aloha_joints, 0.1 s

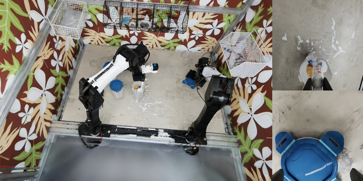R joints -8 113 77 -38 1 27, 422 -364 29, 26 -7 -96, -56 -83 -10, 93. L joints -38 105 110 -79 15 37, 282 27 224, 5 -36 -93, -98 -21 3, 16. Camera -178 43 944, 47 2 -88, 7 -100 2
[-0.670, 1.836, 1.921, -1.378, 0.254, 0.649, 0.17, -0.142, 1.977, 1.352, -0.657, 0.025, 0.472, 0.99]

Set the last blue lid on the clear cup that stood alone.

[-0.683, 1.806, 1.893, -1.335, 0.253, 0.627, 0.14, -0.141, 1.969, 1.320, -0.580, -0.011, 0.467, 1.00]
